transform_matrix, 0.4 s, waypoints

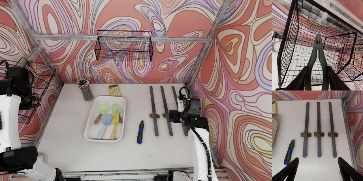R 309 -344 235, 61 -1 -79, -1 -100 0, 89. L 313 459 348, 24 55 -80, 90 18 40, 49. Camera -77 -74 910, 64 -4 -76, -3 -100 3
right matrix: 0.791 -0.010 0.612 0.309 -0.006 -1.000 -0.008 -0.344 0.612 0.003 -0.791 0.235; gripper: 0.089
left matrix: -0.363 0.900 0.241 0.313 0.814 0.181 0.552 0.459 0.453 0.396 -0.798 0.348; gripper: 0.049

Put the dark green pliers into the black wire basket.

right matrix: 0.791 -0.008 0.612 0.309 -0.006 -1.000 -0.005 -0.343 0.612 0.000 -0.791 0.234; gripper: 0.090
left matrix: -0.349 0.896 0.274 0.318 0.869 0.200 0.452 0.458 0.351 0.396 -0.849 0.343; gripper: 0.010
